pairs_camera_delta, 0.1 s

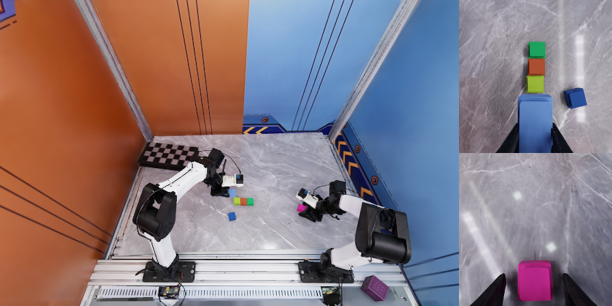R 353 267 918, -48 30 82, 53 -65 55, 61. L -11 180 884, 46 58 67, 0 76 -65, 31. Camera 900, -1 -64 -77

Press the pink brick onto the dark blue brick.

R: position x=+0 y=+0 z=+0 grip=+1 | L: position x=+0 y=-1 z=+2 rotation rx=+0.1 ry=-0.1 rz=+0.1 grip=-12
